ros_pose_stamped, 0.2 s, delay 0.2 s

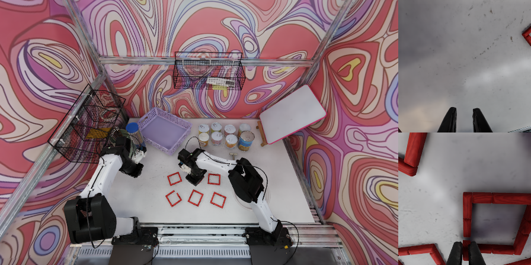R 256 28 24, -5 2 -100, 78 -62 -5, 6. L 261 325 122, 15 -6 -99, -36 -93 0, 19. Camera -101 17 896, 63 0 -78, 0 -100 1
right_pose: {position: {x: 0.2557, y: 0.0282, z: 0.0236}, orientation: {x: -0.901, y: -0.434, z: 0.019, w: 0.018}}
right_gripper: {position: 0.0059}
left_pose: {position: {x: 0.2606, y: 0.3251, z: 0.1222}, orientation: {x: 0.980, y: -0.182, z: 0.079, w: 0.017}}
left_gripper: {position: 0.0187}

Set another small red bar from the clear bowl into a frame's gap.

right_pose: {position: {x: 0.2560, y: 0.0280, z: 0.0319}, orientation: {x: -0.901, y: -0.433, z: 0.019, w: 0.018}}
right_gripper: {position: 0.0159}
left_pose: {position: {x: 0.2605, y: 0.3251, z: 0.1222}, orientation: {x: 0.980, y: -0.182, z: 0.079, w: 0.016}}
left_gripper: {position: 0.0190}
